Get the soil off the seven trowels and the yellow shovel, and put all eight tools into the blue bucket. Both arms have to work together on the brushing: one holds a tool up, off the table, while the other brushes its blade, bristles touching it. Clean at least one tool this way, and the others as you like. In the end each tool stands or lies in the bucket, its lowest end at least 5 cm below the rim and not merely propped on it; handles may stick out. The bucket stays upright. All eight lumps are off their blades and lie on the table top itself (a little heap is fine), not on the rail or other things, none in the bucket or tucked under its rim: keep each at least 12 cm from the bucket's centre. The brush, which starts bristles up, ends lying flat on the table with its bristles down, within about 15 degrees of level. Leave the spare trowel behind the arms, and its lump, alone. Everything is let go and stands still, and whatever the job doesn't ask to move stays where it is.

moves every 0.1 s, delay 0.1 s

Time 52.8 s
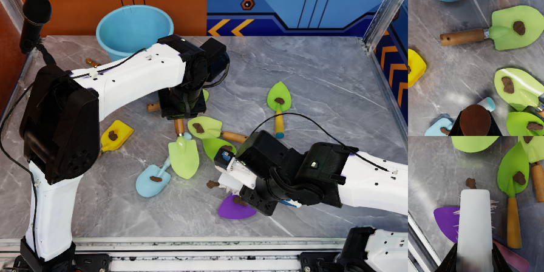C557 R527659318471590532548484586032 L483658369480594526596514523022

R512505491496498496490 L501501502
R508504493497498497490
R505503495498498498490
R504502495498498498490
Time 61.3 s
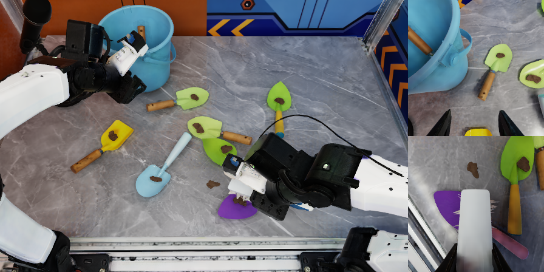C557 R530660316475592529545485588032 L461649385541573555568515428055

L520553507502539498500
L517534507505533496500
L516505506509523495500
L514490505510516495500
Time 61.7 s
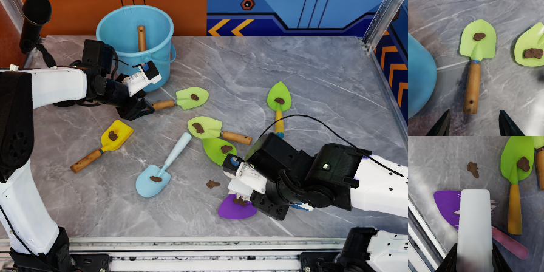C557 R530660316475592529545485588032 L464667386555575536544511411055

L510488502507510496500
L507492501504507496500
L505495500503505497500
L504496499502504497500
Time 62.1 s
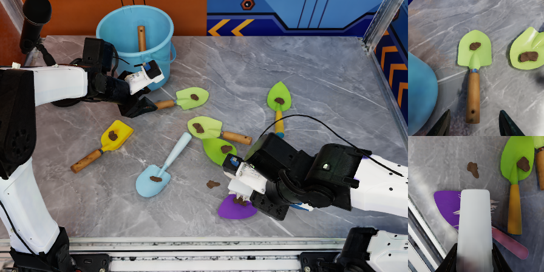C557 R530660316475592529545485588032 L466665387559572537538515409055

L502498499501502498500
L501499500
hold
hold
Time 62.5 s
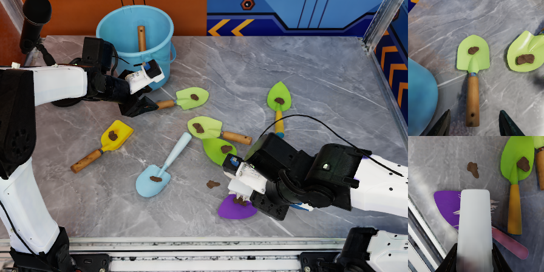C557 R530660316475592529545485588032 L467664387561570536537515408055

hold
hold
L500509503501500500500
L501517506503499500500
L502527507503499500500
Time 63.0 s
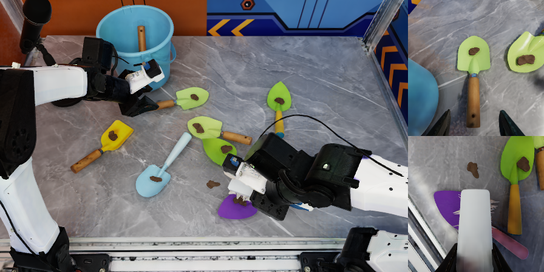C557 R530660316475592529545485588032 L467665388561569537537517408055

L503534506503499501500
L502531504
L503525503
L502517502
